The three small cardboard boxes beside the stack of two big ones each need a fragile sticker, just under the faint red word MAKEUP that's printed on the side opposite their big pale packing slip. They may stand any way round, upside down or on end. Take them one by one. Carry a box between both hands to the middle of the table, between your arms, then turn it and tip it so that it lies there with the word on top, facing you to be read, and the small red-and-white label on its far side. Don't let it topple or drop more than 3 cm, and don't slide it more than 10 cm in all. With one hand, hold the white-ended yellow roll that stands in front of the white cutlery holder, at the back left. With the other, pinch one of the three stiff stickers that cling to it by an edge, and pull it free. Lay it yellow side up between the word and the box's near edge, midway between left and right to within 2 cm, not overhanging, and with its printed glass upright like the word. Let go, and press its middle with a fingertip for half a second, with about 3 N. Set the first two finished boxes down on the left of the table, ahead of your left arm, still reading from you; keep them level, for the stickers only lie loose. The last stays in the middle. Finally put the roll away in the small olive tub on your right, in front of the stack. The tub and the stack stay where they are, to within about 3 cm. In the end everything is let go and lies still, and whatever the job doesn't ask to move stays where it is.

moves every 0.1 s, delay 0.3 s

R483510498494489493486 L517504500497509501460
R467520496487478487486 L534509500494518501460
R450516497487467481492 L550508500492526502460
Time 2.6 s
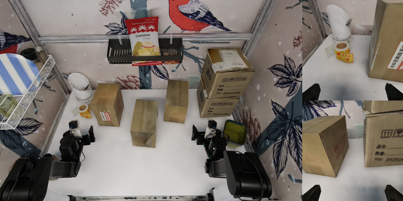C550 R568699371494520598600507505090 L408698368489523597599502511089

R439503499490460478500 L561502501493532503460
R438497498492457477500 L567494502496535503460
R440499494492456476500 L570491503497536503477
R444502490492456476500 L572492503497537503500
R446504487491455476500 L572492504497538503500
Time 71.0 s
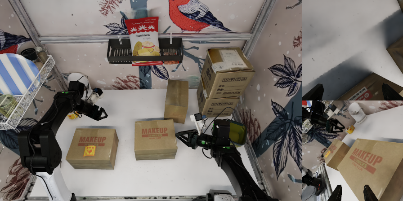C550 R526674344409520537541561568029 L425691387535585538589482457080

R468446461552481511500 L425516537512456509500
R471447459552481512500 L424521537512456509500
R475454459549482513500 L426532534510458508500
R477461459545483514500 L427541530509459507500
R482469465537487513500 L439540523507467506500
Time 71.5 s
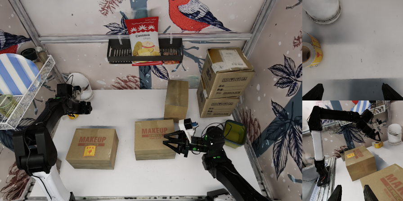C550 R511660330401497511510520598029 L398695399499581559599495509080

R485475470530490512500 L450535519505473505500
R493480482522496510500 L469521513504483504500
R498483490516499508500 L483511511503491504500
R501486498511502507500 L491502510503496503500
R501488499509503506500 L495502508502498503500
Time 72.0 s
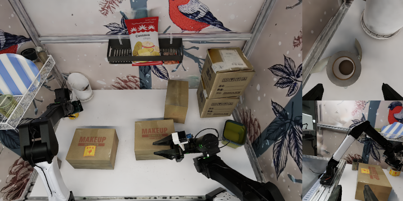C550 R502653317402487484486486598029 L377709405471576558588498547080

R501489500507503505500 L496504506
R501490500506503505500 L497505506
R501491500505503504500 L498506505
R500492501503503503500 L499506503
R500495501501502502500 L501504501
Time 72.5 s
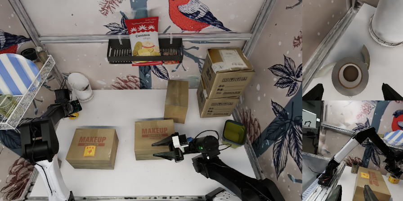C550 R502652316403485483486478597029 L375708407467574559587498550080

R500497501 L502501501
L502500501
hold
hold
hold
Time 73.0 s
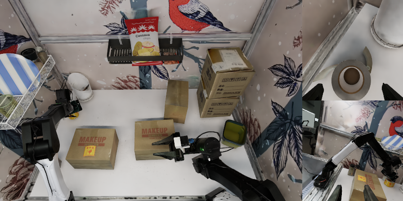C550 R502650316403483484489474596029 L374709408466574559586499551080

hold
L499504502500505500500
L498508504501509500500
L498516505501510500500
L495525503500508499500
L496529500499505499500
L498529499498504498500
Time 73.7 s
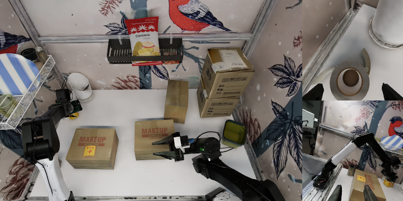C550 R502650316403483484489475596029 L374709409468573561589500546080

L501522499498503498500
L501516499499502498500
L500510498
L500506498
L500505498
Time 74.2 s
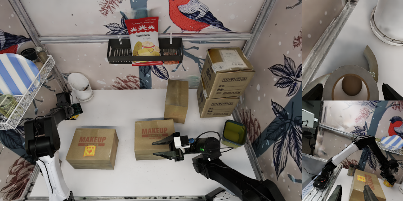C550 R502650316403483484489475596029 L373718410470574561590501544080

L500506497
L500506497
L500506497
L500506496
L501506496499501499476
L501504497499501499476
